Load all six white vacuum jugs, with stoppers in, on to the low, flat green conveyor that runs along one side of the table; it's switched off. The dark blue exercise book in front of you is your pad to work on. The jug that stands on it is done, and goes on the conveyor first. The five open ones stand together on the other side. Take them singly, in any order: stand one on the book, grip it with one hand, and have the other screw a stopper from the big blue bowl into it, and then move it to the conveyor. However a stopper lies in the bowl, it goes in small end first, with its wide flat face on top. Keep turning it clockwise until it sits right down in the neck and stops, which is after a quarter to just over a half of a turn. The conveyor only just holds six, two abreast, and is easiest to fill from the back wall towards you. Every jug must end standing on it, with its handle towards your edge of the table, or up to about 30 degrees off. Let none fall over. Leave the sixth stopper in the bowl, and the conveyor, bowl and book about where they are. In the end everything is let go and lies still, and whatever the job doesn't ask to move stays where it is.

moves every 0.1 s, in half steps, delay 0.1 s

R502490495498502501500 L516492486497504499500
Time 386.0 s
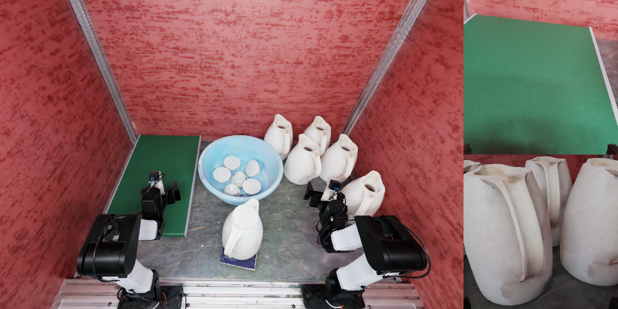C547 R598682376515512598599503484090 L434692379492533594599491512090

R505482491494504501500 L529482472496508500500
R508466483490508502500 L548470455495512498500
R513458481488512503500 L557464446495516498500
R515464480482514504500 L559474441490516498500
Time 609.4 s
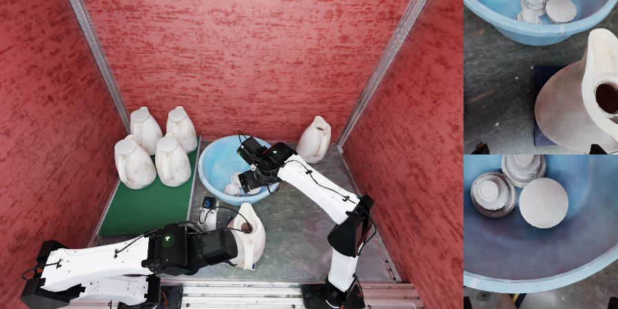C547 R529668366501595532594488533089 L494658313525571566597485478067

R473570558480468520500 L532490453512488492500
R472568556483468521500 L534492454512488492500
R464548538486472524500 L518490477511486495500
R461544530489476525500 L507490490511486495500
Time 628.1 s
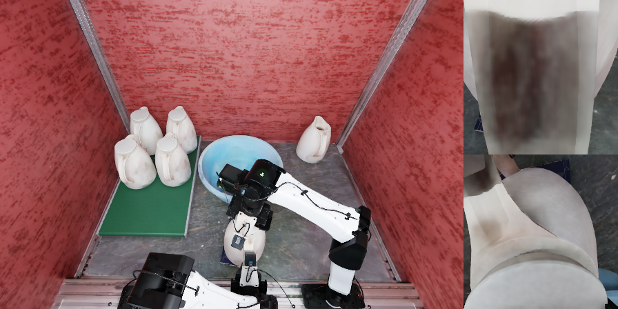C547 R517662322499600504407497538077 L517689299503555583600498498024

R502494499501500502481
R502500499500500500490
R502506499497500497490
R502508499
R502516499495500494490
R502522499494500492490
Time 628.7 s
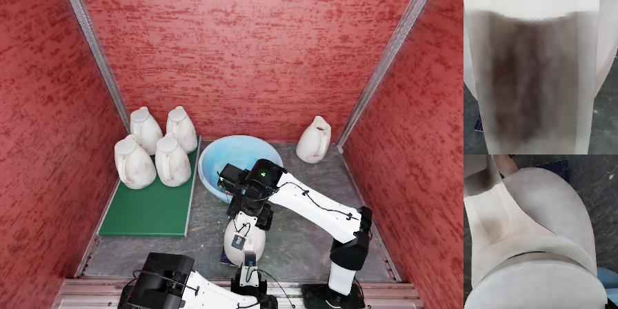C547 R517662322498600505407496538077 L517689299503555583600498498024

R502524499494500492490
R502524499494500492490
R502524499494500492490
R500520500494516492490
R500520500495530494490
R500520500493542494490
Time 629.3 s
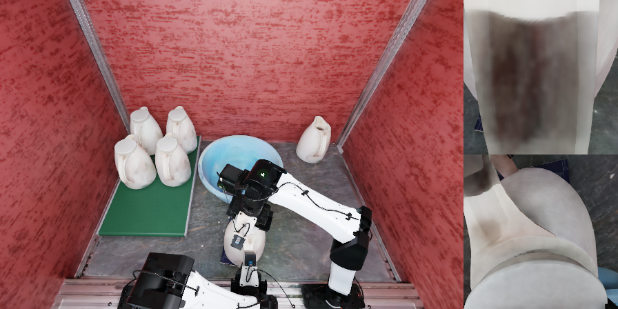C547 R517662322498600505409497542077 L517689299503555583600498498024

R500520500493548494490
R500520500493552494490
R500520500493554494490
R500520500493556494490
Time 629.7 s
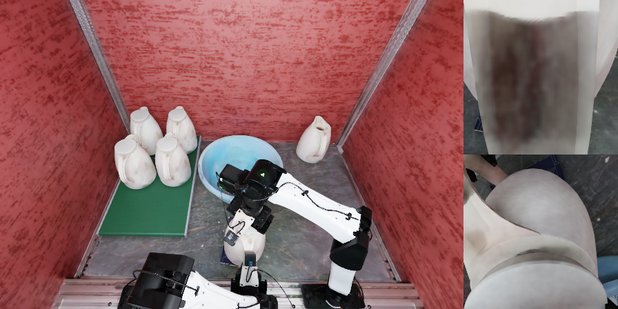C547 R517662322499600504422497562077 L517689299503555583600498498024

R499520498491556495490
R499520498493540494490
R499520498493526494490
R499520498493514494490
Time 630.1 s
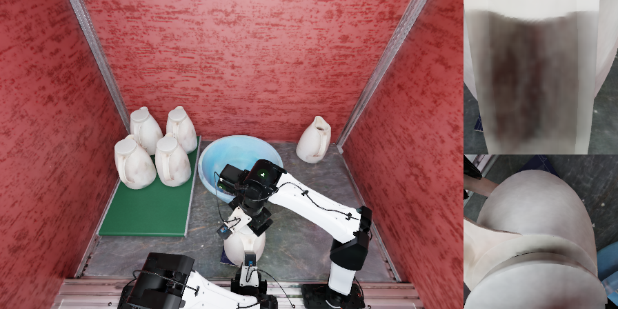C547 R517662322499600504436497577077 L517689299503555583600498498023

R499520498492508492490
R499520498492504492490
R499520498492502492490
R499520498493502494490
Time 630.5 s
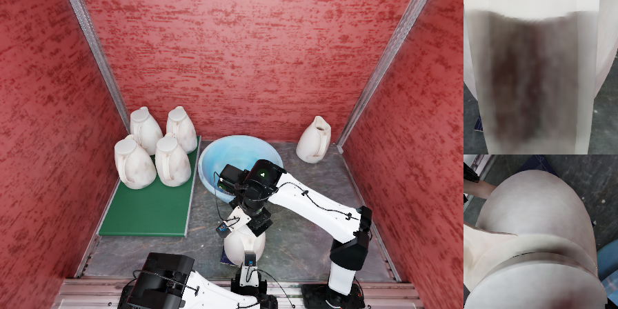C547 R517662322499600504438497579077 L517689299503555583600498498023

R500518496493500494490
R498518496493500494490
R498512496494500496490
R498512496494500496490
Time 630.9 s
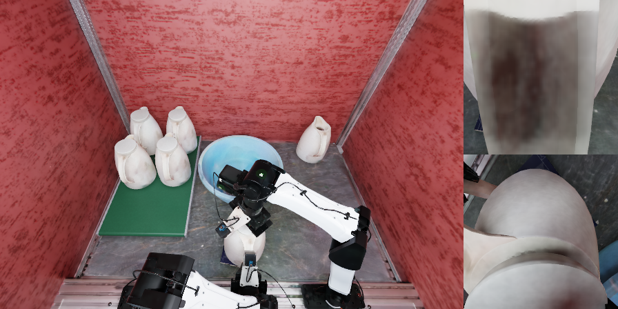C547 R518663322501600503439498579077 L517689299503555583600499497023

R498512496494498496490
R498512495494498496490
R498512495494498496490
R498512495494498496490
R498512495494498496490
R498512495494498496490
R498512496494498496490
R498512496494500496490
R498506496496500500490
R498500495498498501490
R498500495496522502490
R498500495495544502490
R498500496495564502490
R498500496495574502490
R498500495495578502490
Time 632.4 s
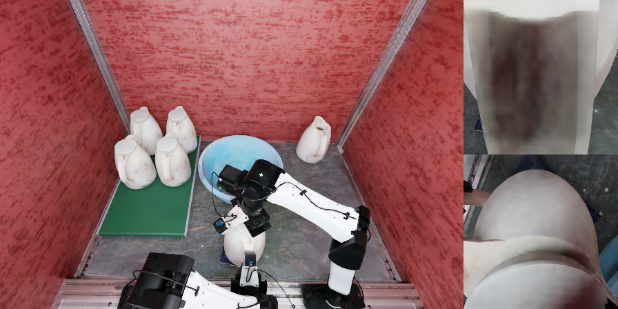C547 R518663322501600503456498590077 L517689299503555583600499497024

R498500495494588505490
R495500494492598506490
R496498495492596508490
R496494495494570507490
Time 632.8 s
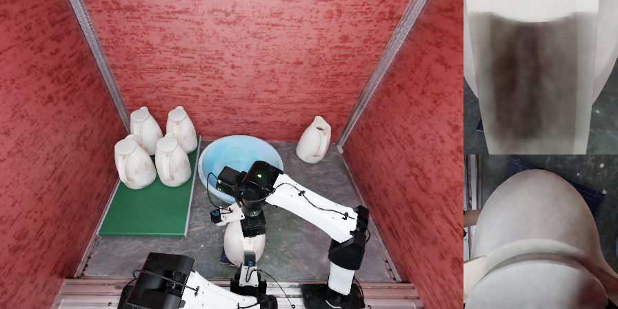C547 R517664322502600502494499600077 L517689299502555583600499498023

R495494498496544506490
R495494498496524506490
R495494498496514506490
R495494498496510506490
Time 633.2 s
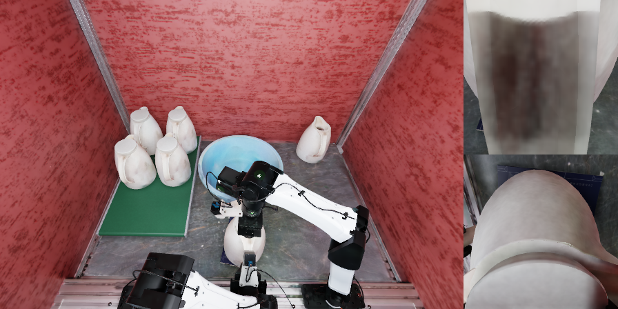C547 R517664322502600501510499599077 L517689299502555583600499498023

R495494498498508505490
R495494498498506505490
R495494498498504505490
R495494498498502505490
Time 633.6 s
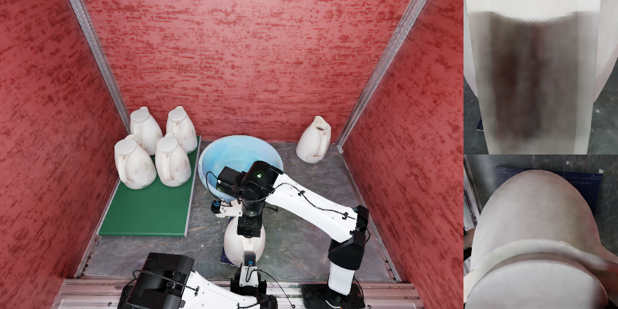C547 R517664322502600501513499599077 L517689299502555583600499498023

R495494498498500505490
R495494498
R495494498
R495494498
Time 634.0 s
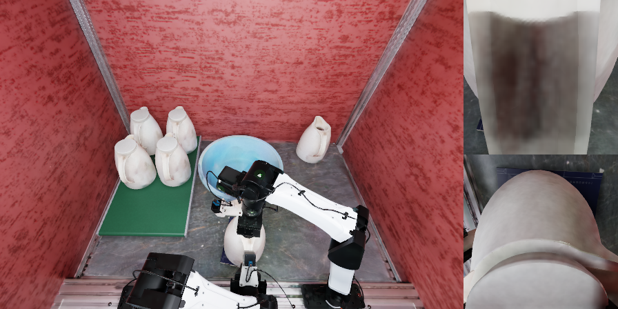C547 R517664322502600500514500599077 L517689299502555583600499498023

R495494498
R495494498
R495494498500520504490
R495494498500542504490
R495494498498560505490
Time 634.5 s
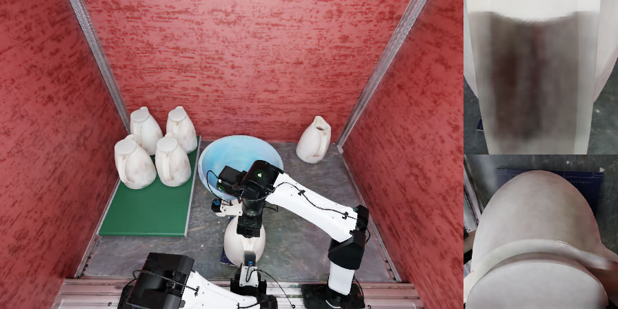C547 R517664322502600500521500598077 L517689299502555583600499498023

R495494498498572505490
R495496498500556504490
R495496498500536504490
R495496498502520504490
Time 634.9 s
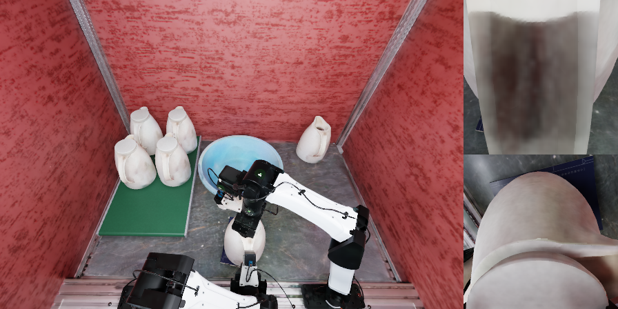C547 R517664322501600499544501590077 L517689300503555583600499498023

R495496498502514504490
R495496498502510504490
R495496498502508504490
R496496500502506504490
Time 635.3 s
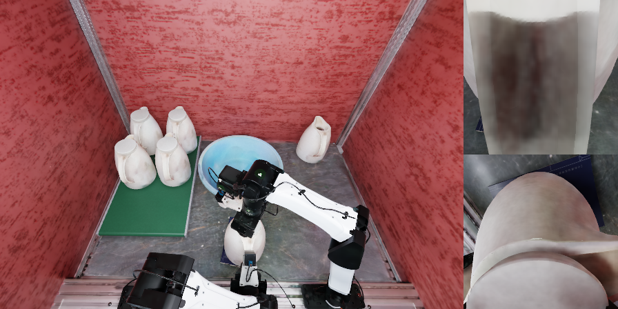C547 R517664322501600499548501587077 L517689300503555583600499498023

R496496500
R496496502
R496496502
R496496502
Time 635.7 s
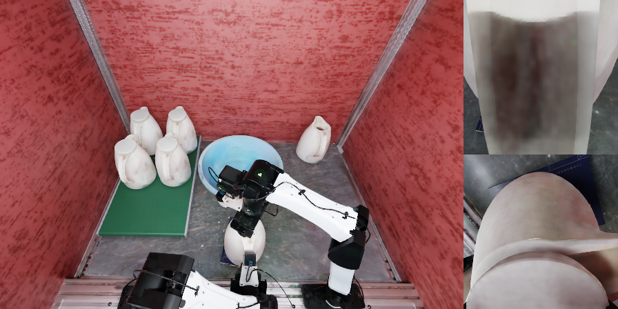C547 R517664322500600499550501586076 L517689300503555583600499498023

R496496502
R496496502
R496496502502520504490
R496496502500542504490
R496496502500560504490
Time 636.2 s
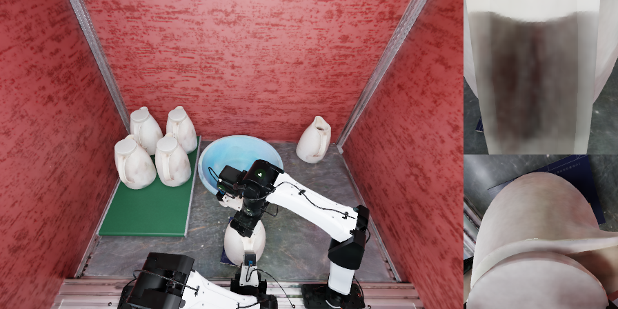C547 R517664322500600499557501582076 L517689300503555583600499498023

R496496502500570504490
R496498502500552504490
R497498503502532504490
R497498503502516504490
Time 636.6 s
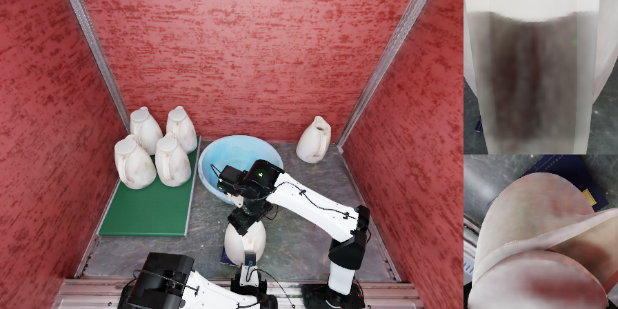C547 R517663322499600498576502564076 L517689300503555583600499498023

R497498503502508504490
R497498503502506504490
R495498502503506503490
R495498502
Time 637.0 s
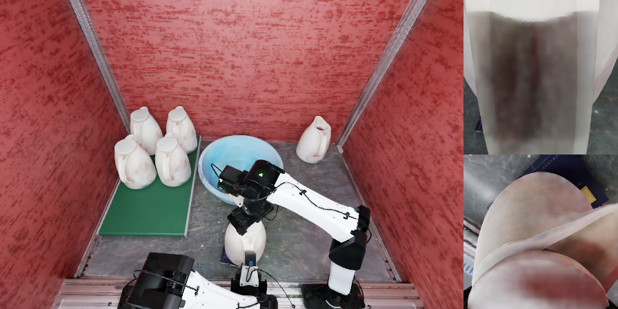C547 R517663322499600498578502562076 L517689299503555583600499497023

R495498504
R495498504
R495498504
R495498504
